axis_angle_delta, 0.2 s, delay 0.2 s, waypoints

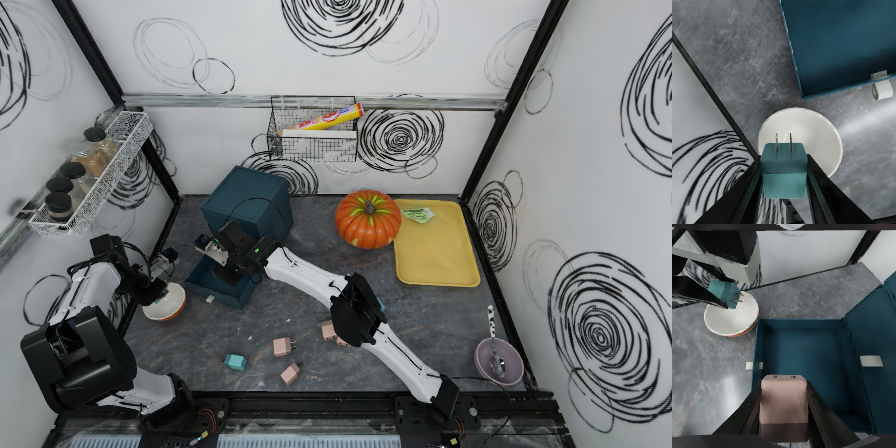R 337 262 135, 24 66 -71, 94 -34 1, 40. L 290 437 105, 32 1 -95, -55 -82 -19, 41. Camera -122 -52 887, 64 -1 -77, -1 -100 1

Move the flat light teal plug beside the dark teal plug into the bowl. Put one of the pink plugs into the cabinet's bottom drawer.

right position: 0.2 0.5 -1.2; rotation: 0.58 0.31 0.76 2.8; gripper: 0.0
left position: -0.2 -0.3 -0.4; rotation: -0.77 0.64 0.02 1.1; gripper: 0.0
